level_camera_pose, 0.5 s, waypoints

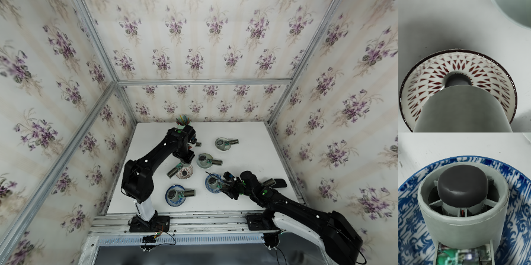R 146 814 295, -70 62 36, 49 6 87, 49. L -76 735 418, 6 100 6, 85 -2 -53, 59. Camera 896, 0 76 65, 100 -1 0
R536704324430562536549506587049 L481684354506600506585498447059

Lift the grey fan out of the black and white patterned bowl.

R536704324430562536549506587050 L484680358518597513598483491018
